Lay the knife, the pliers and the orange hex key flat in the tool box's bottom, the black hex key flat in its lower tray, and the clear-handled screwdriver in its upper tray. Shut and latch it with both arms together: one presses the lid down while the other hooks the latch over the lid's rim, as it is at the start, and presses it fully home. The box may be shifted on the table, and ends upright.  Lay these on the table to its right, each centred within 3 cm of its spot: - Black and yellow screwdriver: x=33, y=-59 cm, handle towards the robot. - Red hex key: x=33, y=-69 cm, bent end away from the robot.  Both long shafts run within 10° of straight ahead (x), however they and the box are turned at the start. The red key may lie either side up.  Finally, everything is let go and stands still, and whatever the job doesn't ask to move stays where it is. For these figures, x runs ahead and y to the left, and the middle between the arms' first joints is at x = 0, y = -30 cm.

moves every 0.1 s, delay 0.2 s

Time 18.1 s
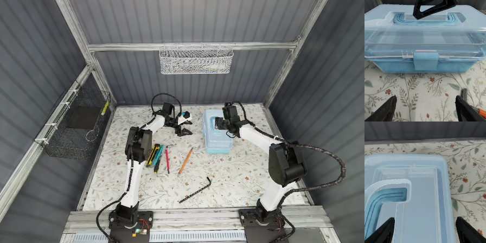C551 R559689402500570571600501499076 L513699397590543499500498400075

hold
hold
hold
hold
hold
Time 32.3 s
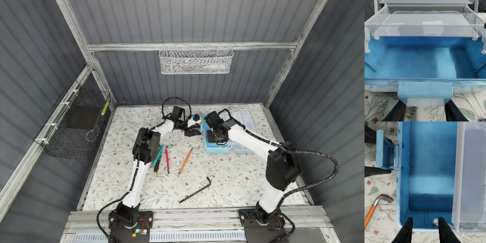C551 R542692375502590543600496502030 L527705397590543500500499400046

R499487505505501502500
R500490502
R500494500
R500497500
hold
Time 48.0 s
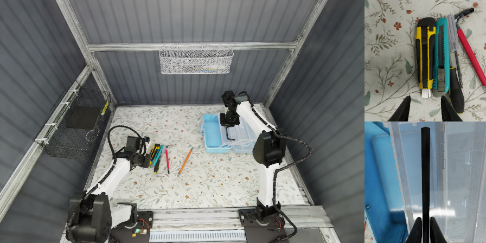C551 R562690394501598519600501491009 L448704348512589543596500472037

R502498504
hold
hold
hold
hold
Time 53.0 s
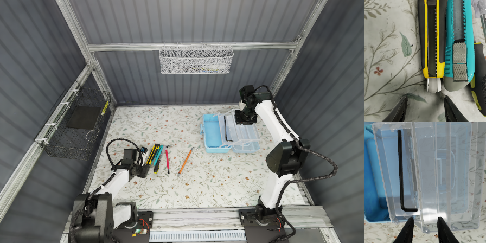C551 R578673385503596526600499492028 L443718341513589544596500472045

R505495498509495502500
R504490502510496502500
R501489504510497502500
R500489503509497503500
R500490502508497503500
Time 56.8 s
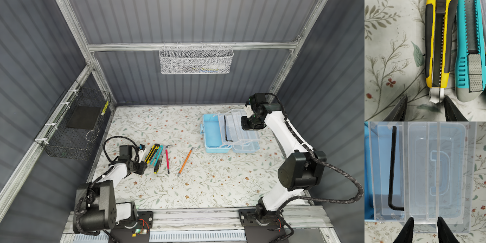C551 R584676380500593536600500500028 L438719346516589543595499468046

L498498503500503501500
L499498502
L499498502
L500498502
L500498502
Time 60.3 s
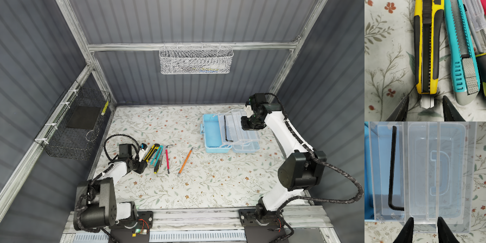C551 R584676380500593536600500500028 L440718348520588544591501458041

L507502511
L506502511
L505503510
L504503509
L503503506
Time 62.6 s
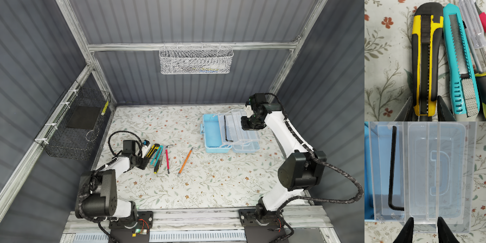C551 R584676380500593536600500500028 L443717353521588543591499459027

L527444503498498498490
L537450500495495496490
L542454499493493495490
L541454500493491495490
L541456503493489495490
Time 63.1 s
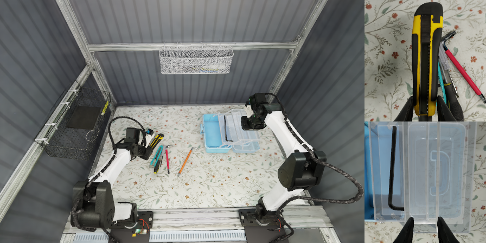C551 R584676380500593536600500500028 L454696358523586545590499456027

L543462505492488496490
L540474504491489496490
L535481504492489497490
L530485504493489497490
L531488505494489497490
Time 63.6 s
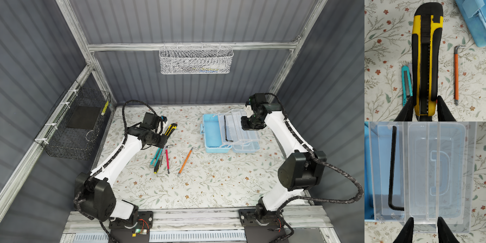C551 R584676380500593536600500500028 L475679362527586543591491461027

L535489507496490497490
L536491508496490497490
L537495509497491497490
L536497511497490497490
L536499511497490497490
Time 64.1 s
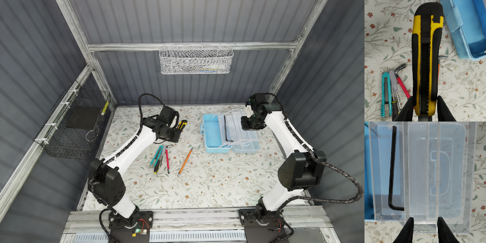C551 R584676380500593536600500500028 L493675366528588539594484469027

L537501512497491496490
L537502512498491496490
L537503512498491496490
L537505512498491497490
L537507512498492497490
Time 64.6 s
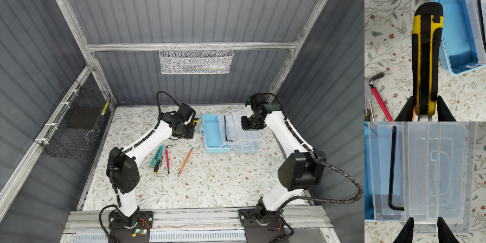C551 R584676380500593536600500500028 L509677370529588537595479475027

L536509512498492497490
L522506507499493498490
L522507508499493498490
L525508509500493498490
L531509513500493497490
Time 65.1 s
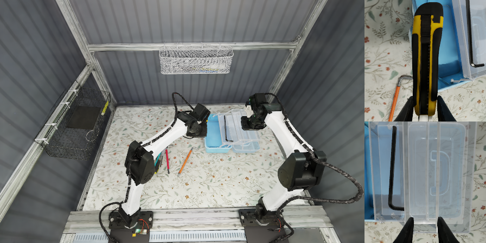C551 R584676380500593536600500500028 L524682374531588535595474482027

L524509508500494499490
L519509507499495499490
L515505507500495499490
L514503508501495499490
L512504505500495500490
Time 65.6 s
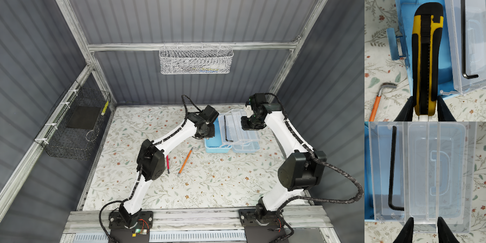C551 R584676380500593536600500500028 L536687378533588535595470487027

L509504503500496500490
L507503502500497501490
L504503503500497501490
L505502504501497501490
L505503503500497501490
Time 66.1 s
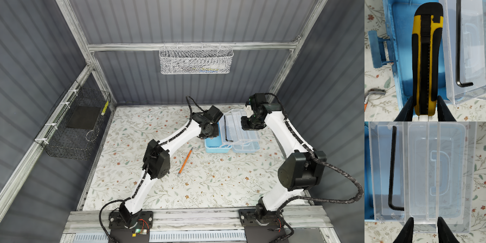C551 R584676380500593536600500500028 L541689379533588535594468489027

L505503502500497501490
L503501501
hold
L497499500
L497498501
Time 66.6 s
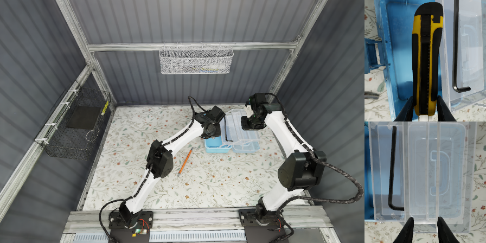C551 R584676380500593536600500500028 L543690380533588535594468491027

L497498501
L498498501
L499498501
hold
hold
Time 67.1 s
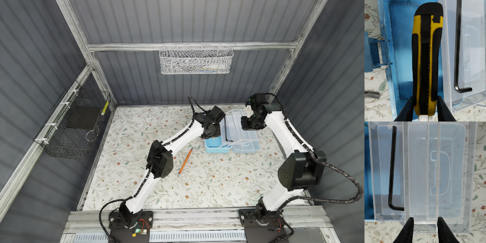C551 R584676380500593536600500500028 L543690380532588536595469492027

hold
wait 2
L501512498496502500490
L503524496492504500490
L505533494489506499490
L505535494488507499490
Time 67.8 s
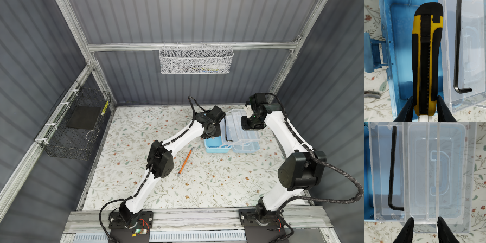C551 R584676380500593536600500500028 L543692380532588535595469492027

L504524494491506498490
L504516496493505497490
L504510499495504496490
L504512501495504497490
L503512502496503497490
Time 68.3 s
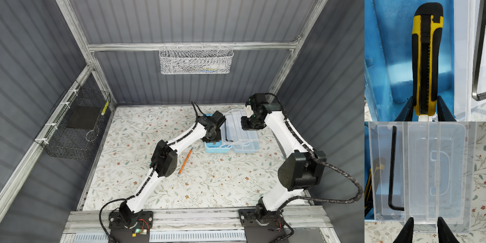C551 R584676380500593536600500500028 L546702377533591524594469491027

L503511502497502497490
L502508501497502497490
L503508502497502497490
L504511502497502497490
L504512503497502497490
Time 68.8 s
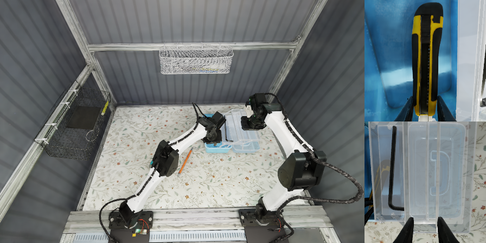C551 R584676380500593536600500500028 L548706376535592520594467491027

L504508503498502497490
L504502504499501496490
L503499504499501496490
L502499504499501497490
L501499504499501497490
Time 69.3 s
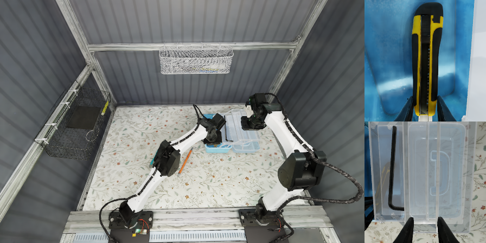C551 R584676380500593536600500500028 L548709376535592518594467491027

L501499503
L499500502
L499500502
L499500502
hold
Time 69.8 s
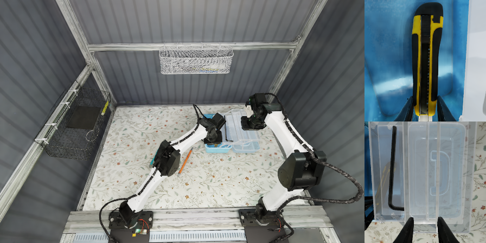C551 R584676380500593536600500500028 L549709377537591517593464491027

hold
hold
hold
hold
hold
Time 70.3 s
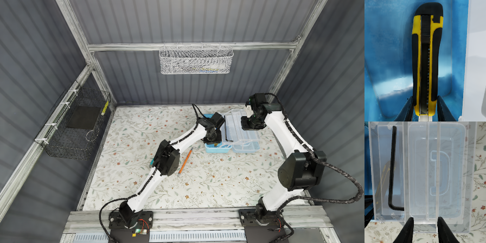C551 R584676380500593536600500500028 L549709377538591517593464490027

hold
hold
L500499499500500500514
L500499499500500500510
L499499499500500501508
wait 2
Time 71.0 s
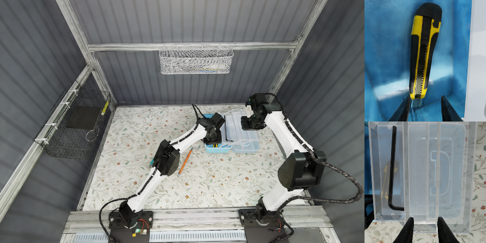C551 R584676380500593536600500500028 L549709377538591517593463490037

L499498500
L499498500
L499498500
L492486501503499502500
L485475501505498504500
L484470500506497504500
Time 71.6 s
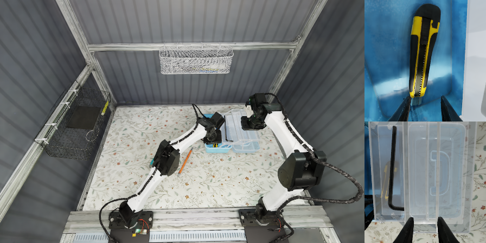C551 R584676380500593536600500500028 L549709377537591517593464490037

L484456499508496504500
L485446500510494504500
L486451501509494504500
L478460494508495504500
L468471485506497505500
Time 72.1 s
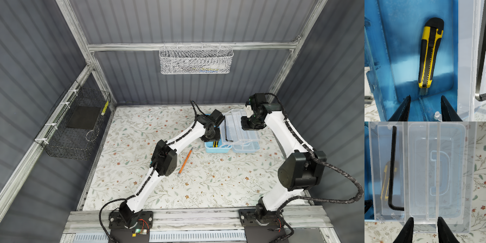C551 R584676380500593536600500500028 L544700378531592525595470491037

L460476479505498505500
L476477490507499501500
R487500494499502500500 L478481495508500499500
R474500488499504500500 L474488495507501500500
R463500483499506501500 L464494488505501502500
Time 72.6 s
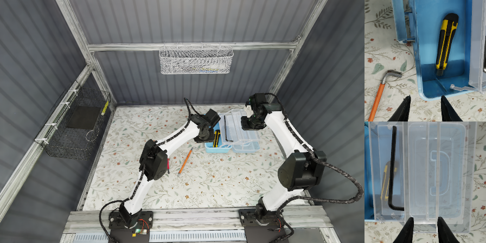C551 R583676380500593536600500500028 L532692371523593528597478492037

R470500483499506500500 L471489494506501500500
R475500481500509499500 L470487496507501499500
R476498480500511499500 L469488494507501500500
R471497477501511499500 L462493489506501501500
R477496480501510499500 L470493493505501501500
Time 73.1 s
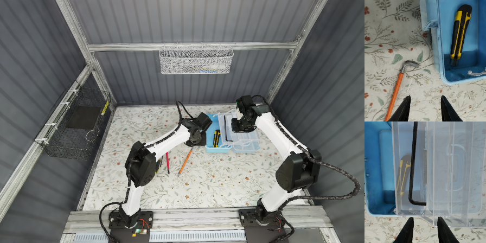C551 R569677376500594534600501497028 L518692364520593530598482489037

R480497481501511499500 L470494493506501501500
R479498481500512498500 L468496492506502501500
R473499479500511498500 L461501487505502503500
R478498483501509498500 L469498492505501502500
R479500486501510498500 L470498493505501502500
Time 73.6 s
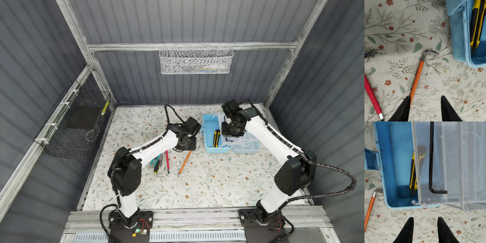C551 R556677370501594534600502491028 L505692359518593531598485487037

R478504487501511498500 L468502491505502502500
R471507485501511497500 L460506487504502503500
R477507488500510497500 L468503491504501502500
R479508489501511497500 L470503492505502502500
R479510489501511497500 L469506491505502502500
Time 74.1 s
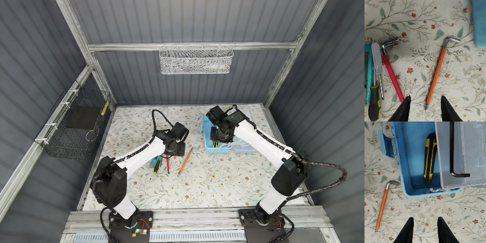C551 R543678362503594533599502486028 L491693353515593532598490485037

R474512486502511497500 L462511486504502503500
R479510488501509497500 L470507490503502503500
R481512490502510497500 L471507491504503503500
R481514491502510497500 L469509490504503503500
R476518488502510497500 L461514485503502504500
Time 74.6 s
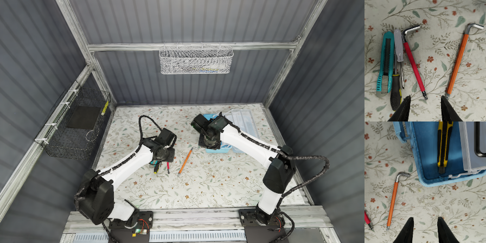C551 R530683357505595531598501479028 L478695347513593534598493483037

R480515490502508497500 L471510489503502503500
R481516491502509498500 L473509490503503502500
R480516492503509498500 L470511489503504502500
R474519490503509498500 L463514484502503503500
R479517492503507497500 L473511487502504502500
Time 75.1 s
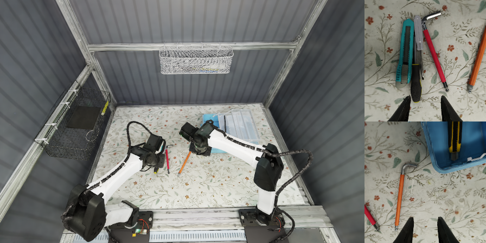C551 R520690352508595529596500471028 L465699342509593537598498481037

R479518492503508498500 L489507493501504501500
R478518492504509498500 L499505498501504500500
R475519491504509498500 L502505499
R481517492503507497500 L502505499
R486515493503507497500 L502505499
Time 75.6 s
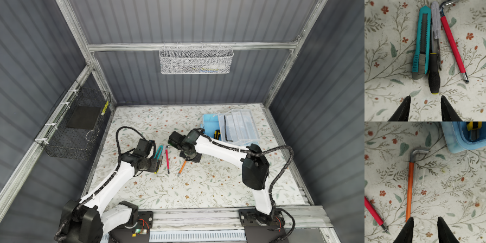C551 R509697347510595528594500465028 L456701339507592538598501479037

R490511496503506497500 L501505499
R490510496503506497500 L501504500
R492510495503505496500
R495510495503504496500 L501499502
R499508496503503495500
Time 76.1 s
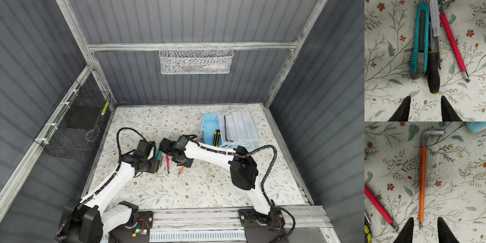C551 R500703344510595528592502461028 L456702338508592538598501478037

R501507497503503495500
R500506498503503495500
R501506498502503495500
R504505498502502494500
R507504499502502494500
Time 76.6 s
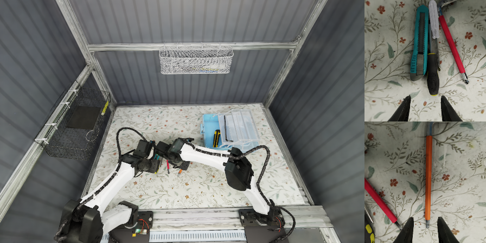C551 R496706342510595528591503458028 L456702339508592539598500478037

R508503499502501494500
R508502499502501494500
R508502499502501494500
R508502499502501494500
R508503499502501495500
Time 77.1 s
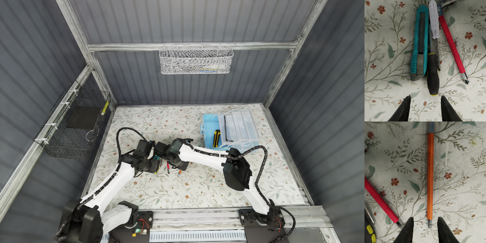C551 R495706342511595528590503457028 L456702339508592539598500478037

R506501500502500497500
R504500501
R503501500
R503501499
R502501499
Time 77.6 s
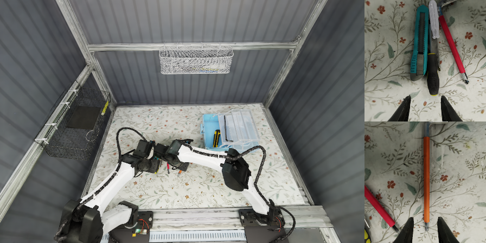C551 R496706342514594530590500457028 L456702339508592539598500478037

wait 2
R499498500
R499498500
R499498500
R499498500
R498498500
R498497500
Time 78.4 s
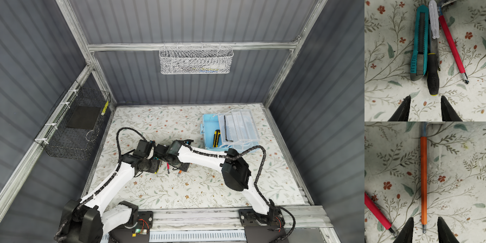C551 R497707342516594530590499457028 L456702339508592539598500478037

R498497500
R499497500
R499497500
R499497500
R499497500
R498505499 L487500499
R497512498499501501500 L476500499
R498513498 L479501498
R498516498 L484502496499504500500
R499518498 L487503496498505499500
